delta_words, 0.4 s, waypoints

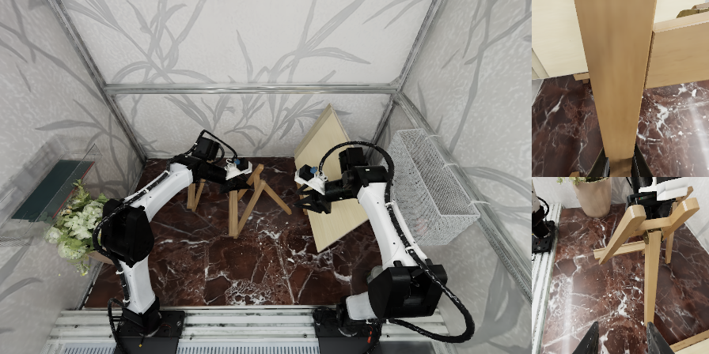R 98 587 405, -81 56 17, 19 -2 98, 41. L -71 660 519, 82 57 9, 2 13 -99, 18. Camera 880, 0 77 64, 100 0 0

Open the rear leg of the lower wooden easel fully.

R right 34 up 5 near 33 tipnear 3 cw 15 tipleft 5 close 1 L right 39 down 52 away 39 tipaway 1 ccw 1 tipleft 2 close 14
